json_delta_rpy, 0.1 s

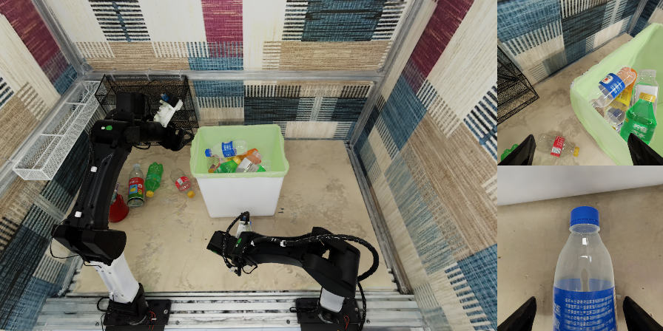R 208 -34 42, 51 -4 -86, -10 -99 -1, 81. L 452 161 368, 60 -51 -61, -62 -78 4, 82. Camera -107 -49 914, 61 -1 -79, -1 -100 0

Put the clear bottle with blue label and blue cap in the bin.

{"right": {"position": {"x": 0.5, "y": -0.3, "z": -0.9}, "rotation": {"roll": 0.0, "pitch": 0.1, "yaw": -0.1}, "grip": 0.59}, "left": {"position": {"x": 1.6, "y": 20.8, "z": -16.7}, "rotation": {"roll": 0.5, "pitch": 2.7, "yaw": 4.4}, "grip": 0.85}}
